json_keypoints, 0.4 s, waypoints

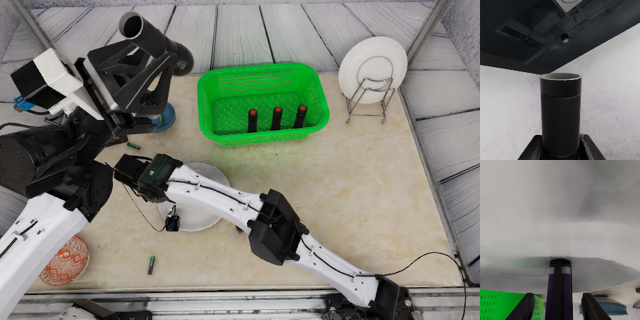R 342 133 49, 49 -8 -87, 14 99 -1, 40. L 256 67 565, 21 -75 63, -83 -48 -29, 27. Camera -24 -5 800, 49 -3 -87, -8 -100 -1
{"right": {"points": [282.9, 142.2, 153.4, 337.7, 102.7, 49.7, 346.1, 162.4, 48.9]}, "left": {"points": [230.6, 156.2, 488.9, 236.3, 55.5, 557.9, 275.4, 78.0, 571.4]}}

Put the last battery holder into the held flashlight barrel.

{"right": {"points": [283.3, 143.4, 156.9, 338.5, 108.0, 52.9, 346.0, 161.3, 52.7]}, "left": {"points": [230.3, 156.3, 489.1, 247.1, 62.2, 562.2, 263.7, 71.7, 568.0]}}
